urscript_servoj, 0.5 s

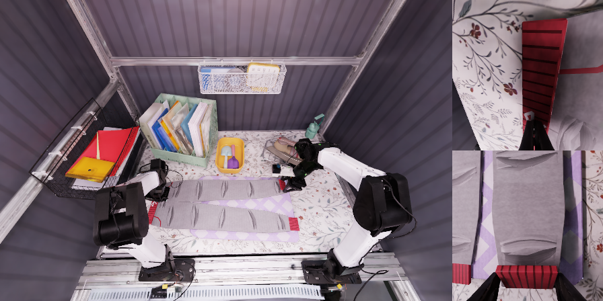R joints 10 106 80 -65 -24 -76, 318 -181 102, -10 41 -91, 99 -5 -13, 54. L joints 12 97 52 -38 -22 16, 277 426 28, 2 39 -92, -4 -92 -39, 0. Camera -44 80 798, 63 1 -78, 1 -100 0
servoj([0.1664, 1.8476, 1.3948, -1.1386, -0.4239, -1.3304]) # right
rq_move(95) # right
servoj([0.2104, 1.6968, 0.9109, -0.6584, -0.3885, 0.2743]) # left
rq_move(255) # left

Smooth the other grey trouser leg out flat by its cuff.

servoj([0.0587, 1.8645, 1.1753, -0.8586, -0.4282, -1.5203]) # right
rq_move(102) # right
servoj([0.2053, 1.7037, 0.8777, -0.6509, -0.3779, 0.2585]) # left
